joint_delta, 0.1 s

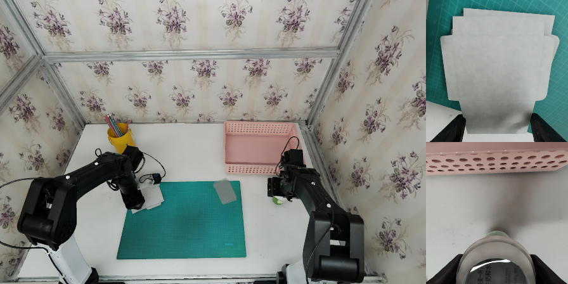R joints -7 87 54 -39 0 0, 319 -335 72, 32 -3 -95, -10 -100 0, 71. L joints -16 106 71 -55 0 48, 312 220 38, -1 0 -100, -89 -45 0, 68. Camera -115 -77 881, 64 0 -76, -1 -100 0

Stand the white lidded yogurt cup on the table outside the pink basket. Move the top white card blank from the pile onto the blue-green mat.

R498505490535498499497 L500500500500500500497
